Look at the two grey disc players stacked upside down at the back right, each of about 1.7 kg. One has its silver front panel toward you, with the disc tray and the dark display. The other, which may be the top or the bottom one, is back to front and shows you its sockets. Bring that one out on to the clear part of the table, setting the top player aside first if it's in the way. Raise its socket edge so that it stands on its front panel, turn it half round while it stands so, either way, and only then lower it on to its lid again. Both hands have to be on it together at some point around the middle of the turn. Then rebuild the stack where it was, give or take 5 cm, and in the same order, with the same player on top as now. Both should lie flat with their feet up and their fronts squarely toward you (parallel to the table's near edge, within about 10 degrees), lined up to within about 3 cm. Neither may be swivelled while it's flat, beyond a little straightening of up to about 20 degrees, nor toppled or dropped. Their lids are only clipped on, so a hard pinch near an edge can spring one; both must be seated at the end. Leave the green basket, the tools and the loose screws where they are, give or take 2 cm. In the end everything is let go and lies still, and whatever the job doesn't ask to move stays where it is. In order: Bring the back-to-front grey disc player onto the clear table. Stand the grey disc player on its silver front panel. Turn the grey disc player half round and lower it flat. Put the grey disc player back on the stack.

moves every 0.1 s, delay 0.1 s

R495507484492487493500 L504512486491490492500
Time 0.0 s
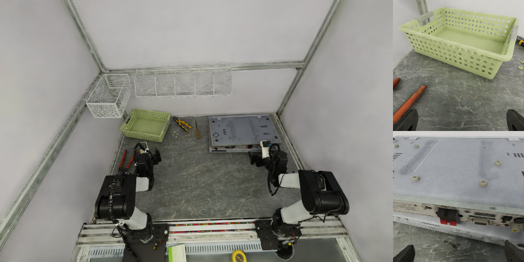C551 R588704375476541588597502525091 L428699376474531591596504526091

R489514469483475486500 L508524472481480483500
R500495472486468479500 L531508471478478475500
R510472483492464476500 L547486477479477471500
R520465492496464473500 L561476484480477468500
R521471492496463472500 L565482481477476466500
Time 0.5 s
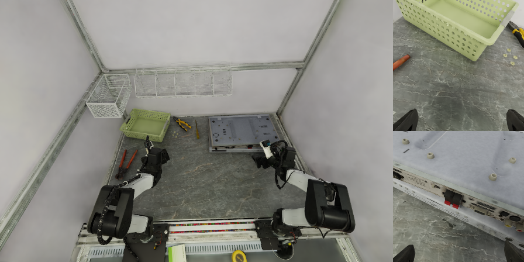C551 R593700372467555576586485548091 L444697373475552582592485537091

R520483491494462471500 L567496480473477466500
R522491493492462471500 L569502483472477467500
R523499496491463471500 L573505487472479466500
R524500498491463471500 L578503491474480465500
R526503501490464471500 L580504494474480464500
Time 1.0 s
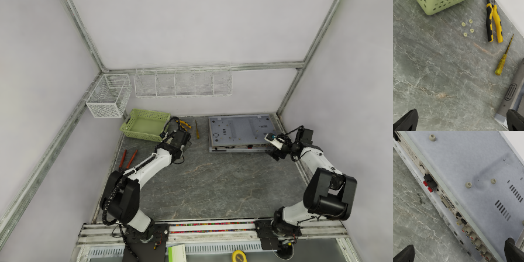C551 R606690378464571561549459577091 L478688375492577564569459559091

R530506503490465470500 L582505497474481464500
R529507509491469473500 L582507499473482463500
R526506512492473476500 L582506501473483463500
R522506515494482484500 L569510506478486472500
R520506516496489490500 L557513509483489482500
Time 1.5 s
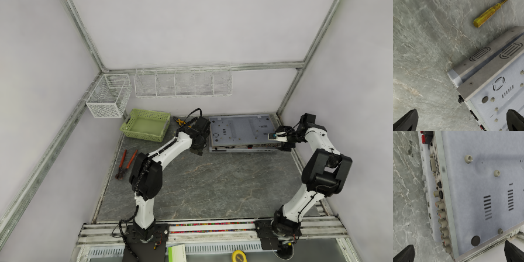C551 R618689389472585545501453588091 L511689381520588544534452581091

R512505507496494496500 L547510509489494490500
R507503500496497499500 L543506510494497494500
R503500494496499500500 L528501503496499497500
R502498494497500501500 L513500498497499499500
R502499495497501501500 L501501493496499501500
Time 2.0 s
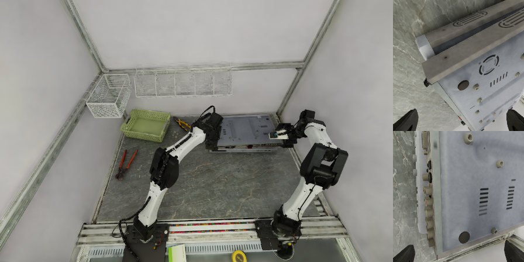C551 R621691393474587542491454588091 L530692388531587539522454586091

R502499495497501501500 L498501494497499501500
R502499496497501501500 L498501495497500501500
R501500497 L499500496
R500502498 L499500496
R499502498
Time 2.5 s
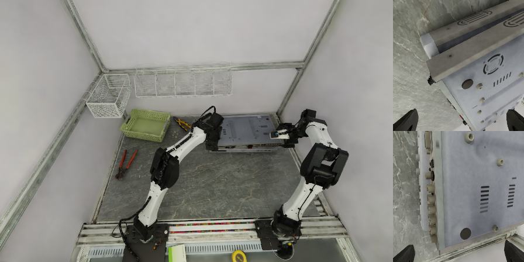C551 R622690392474588540492456590091 L530692387530588538522455587091

L500502498
L500502499
hold
hold
hold
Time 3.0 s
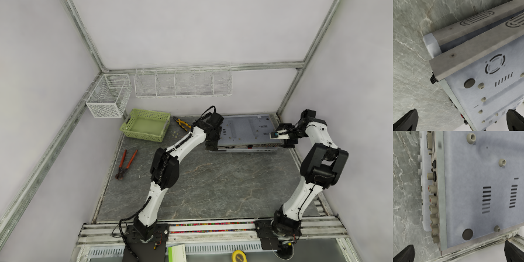C551 R622690392474588540492457590091 L529692386529588536522457587091

hold
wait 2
R502501503502500499483 L504503502502500499484
R505502506503501499483 L507505504503501498484
R504509507503501499490 L506513506502501498492
R503517507 L503522505
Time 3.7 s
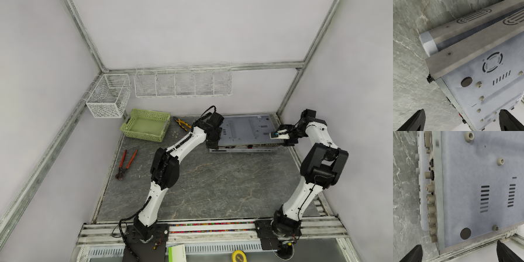C551 R622690393474587541492455589076 L531691387531587538522455587076

R501523507 L500529506
R500525509499501500500 L498530508499500501500
R500522510 L498526509
R498520509 L497522508
R498515505500500501500 L495518505500500501500
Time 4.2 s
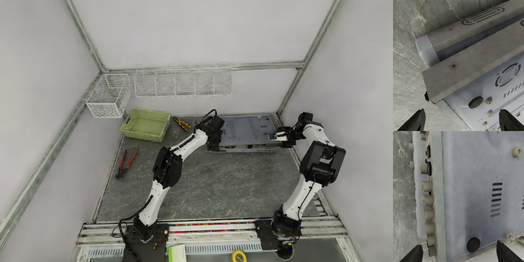C551 R623698395475588541492456590075 L532700388531588537522456587076

R497513502 L494516503
R496510501 L494513502
R495507501 L494511502
R495505501 L494508502
R496504502 L494507502
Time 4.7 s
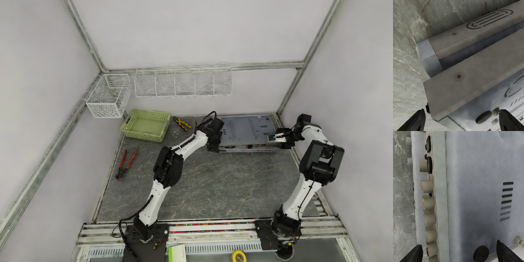C551 R623701395475588541493456590075 L532703389531588537522456587076

R496504501 L494507502
R495504501 L494507502
R496503501 L495505502
R496502501 L497503502
R496501501 L498501500
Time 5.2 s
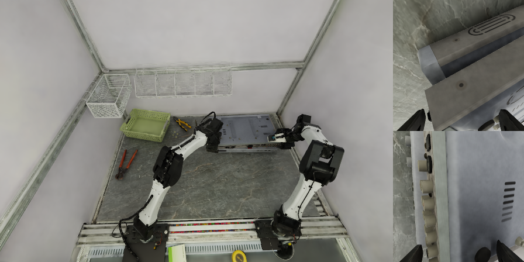C551 R623702395475588541493456590075 L531704389530588536522456587076

R496501501
R497500500
hold
hold
hold
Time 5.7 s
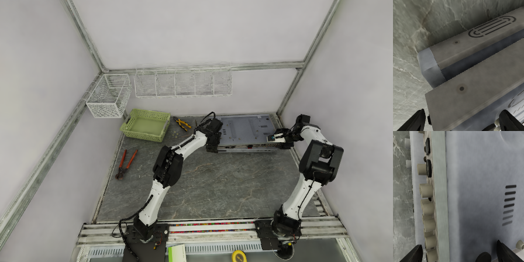C551 R623702395475588541493456590075 L531705389530588537523456587076

hold
R500499500499500500479 L500499499499500501479
R500500500499500500479 L500499499499500501479
R500500500499500500489 L499500497498500501489
R500501497 L498502496
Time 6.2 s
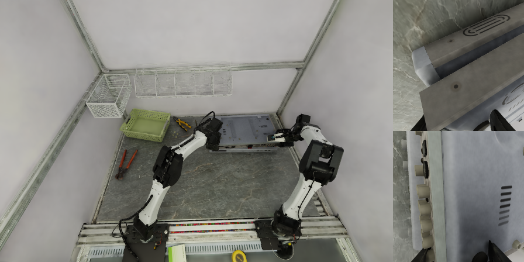C551 R622701396474587542493455589058 L531704390531587538522455586057

R500501497 L499502496
R500501498 L498502496
R500501498498500500473 L499503497499500502475
R501502498499500500474 L499503499499500501475
R501503499499500499479 L499504498499500501481
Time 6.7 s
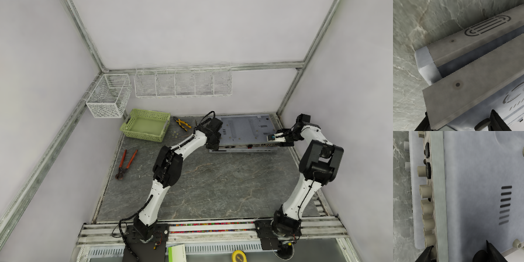C551 R622701396474587541493456589052 L531704390531588537522456587051

R501503499499500499479 L499503499499500501481
R501503499499500499479 L500503499500500501481
R501486510507499499490 L505481511507500497490
R502470521514497498490 L510459522515500493490
R501454527520496498490 L511440527520500491490
R500439532526494497490 L514421532526499489490
R499431530526494497490 L513413530526499489490
R499422529526494498490 L512405529526499489490
R500409532529495496490 L513389533529499486490
R502398536532496495490 L517376538534499483490
R498397532535497494490 L513375534537499481490
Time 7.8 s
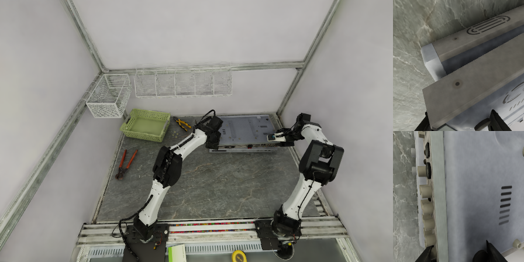C551 R621700394472588538493459591052 L530701388529589534523459588051

R494395528538498493490 L509375529540500480490
R479402510537499494490 L493384511539501481490
R465409496536501496490 L479390497537502483490
R453415488535503498490 L467399487536503485490
R448420490535505499490 L463407487535505486490
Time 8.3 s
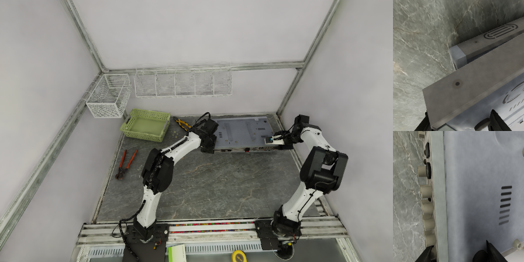C551 R612695383474589537493460592052 L521697377529590533522460589051

R446423498536507499490 L461415490536507486490
R446425504537510500490 L459422493536509487490
R444425511539512502490 L457427497537511488490
R442425516540514504490 L456431499537514490490
R438425522540516507490 L454434503537517491490
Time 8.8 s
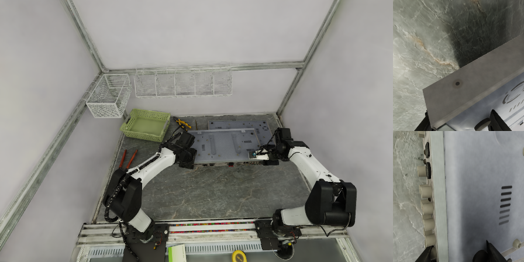C551 R585693359475591534494464593052 L493696354529591530523463590051

R434425527540517509490 L452438503537520493490
R428427530539516512490 L449442505537522495490
R424429530538516514490 L447446506538525497490
R421432530535515515490 L445450510537526499490
R418435530533514515490 L441454513537526501490
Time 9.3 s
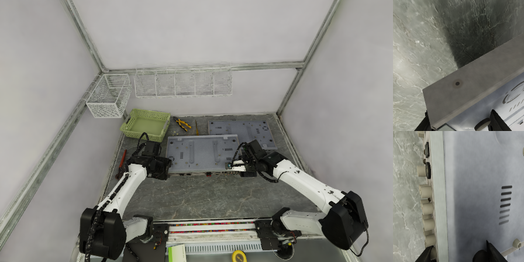C551 R554691345476590536495462592052 L462694341530590531524461589051

R414440529528510513490 L435461515532520502490
R413445526524507512490 L430466516529515502490
R418448527517504510490 L433469523521510501490
R422451526511501510490 L435470529514506500490
R435449533507499510490 L448468537509503499490
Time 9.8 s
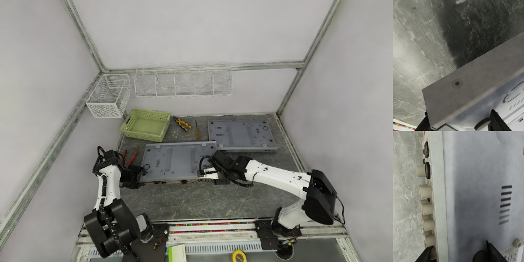C551 R523694337476592531494467594052 L431696332532591526523466591051

R446451534504497510490 L460469538504501499490
R465455533500496510490 L479472537500501498490
R478459531496496509490 L492476535497500498490
R487461531497496509490 L501479533498500498490
R490460533497496509490 L504480534500501498490
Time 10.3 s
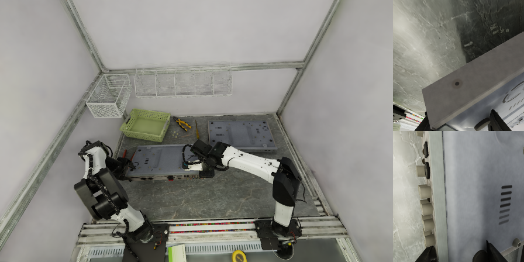C551 R508693342478597512495486599052 L417695338533594507524485596051

R493465522497496509490 L504481525501500499490
R494471510494496508490 L504486514499499499490
R498481500491497505490 L503494504496500500490
R501490495487498503490 L501499499493500500490
R502494496488499502490 L499502500493500501490
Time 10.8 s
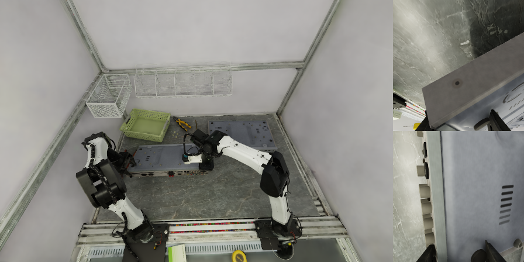C551 R509692347480598499494500600050 L417693342535594497523494597050

R502497498490500502490 L498504501495501502460
R501495500493500503490 L498502502497501503460
R501494500494500504490 L498501502498501503460
R501494500495500504490 L499500502499501503460
R501493500496500504490 L499500502499501503490
